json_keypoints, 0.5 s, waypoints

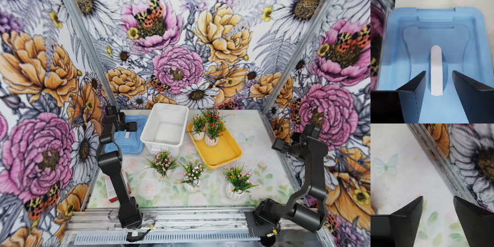R 260 -465 190, 42 -27 -87, -52 -85 1, 43. L 512 448 78, 54 1 -84, 0 -100 0, 37. Camera -141 89 882, 65 -3 -76, -2 -100 2
{"right": {"points": [209.1, -433.2, 294.4, 276.0, -438.4, 190.0, 243.0, -492.3, 190.7]}, "left": {"points": [446.8, 447.8, 178.9, 511.9, 420.1, 77.9, 511.6, 476.8, 78.1]}}

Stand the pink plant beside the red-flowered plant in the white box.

{"right": {"points": [209.4, -433.2, 294.6, 276.2, -438.8, 190.2, 243.4, -492.3, 190.9]}, "left": {"points": [271.4, 411.3, 241.9, 335.0, 395.9, 137.3, 322.2, 452.2, 137.2]}}
